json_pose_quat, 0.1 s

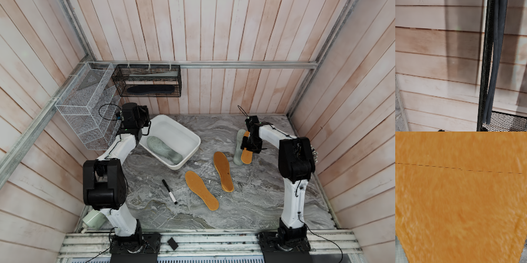R 447 -241 29, 18 0 -98, -30 -95 -6, 57. L 547 306 260, 95 -4 -31, 31 0 95, 24. Camera -122 49 892, 64 0 -77, -1 -100 0
{"right": {"position": [0.447, -0.241, 0.029], "rotation": [0.016, -0.984, 0.155, -0.091], "gripper": 0.057}, "left": {"position": [0.547, 0.306, 0.260], "rotation": [0.429, 0.579, 0.564, 0.404], "gripper": 0.024}}

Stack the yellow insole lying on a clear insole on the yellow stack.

{"right": {"position": [0.443, -0.239, 0.054], "rotation": [0.016, -0.985, 0.147, -0.091], "gripper": 0.016}, "left": {"position": [0.519, 0.282, 0.268], "rotation": [0.466, 0.591, 0.522, 0.400], "gripper": 0.031}}
